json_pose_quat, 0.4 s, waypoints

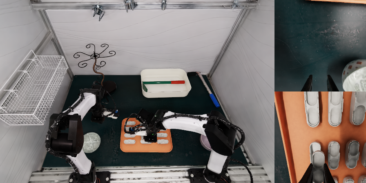R 195 5 53, 4 19 -98, 100 -7 3, 18. L 293 275 93, 0 0 -100, -100 0 0, 26. Camera -142 77 865, 65 -3 -76, -3 -100 1
{"right": {"position": [0.195, 0.005, 0.053], "rotation": [0.055, -0.726, -0.681, -0.078], "gripper": 0.018}, "left": {"position": [0.293, 0.275, 0.093], "rotation": [0.000, -0.706, 0.708, 0.000], "gripper": 0.026}}

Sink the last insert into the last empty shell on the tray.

{"right": {"position": [0.188, 0.005, 0.042], "rotation": [0.065, -0.716, -0.691, -0.073], "gripper": 0.012}, "left": {"rotation": [0.000, -0.708, 0.706, 0.003], "gripper": 0.027}}
